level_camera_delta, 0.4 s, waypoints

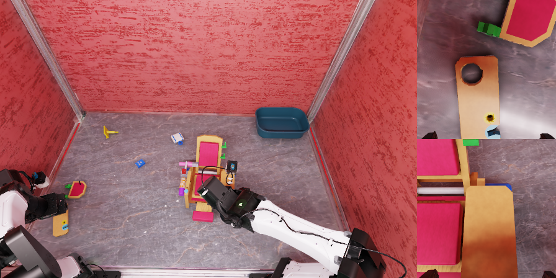R 82 723 368, 6 72 70, 100 0 -8, 73. L -506 789 321, -7 96 29, 95 -2 32, 72. Camera 872, 2 78 63, 100 -2 0

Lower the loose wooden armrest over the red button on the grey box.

R500500500500500500499 L489521496494496502501
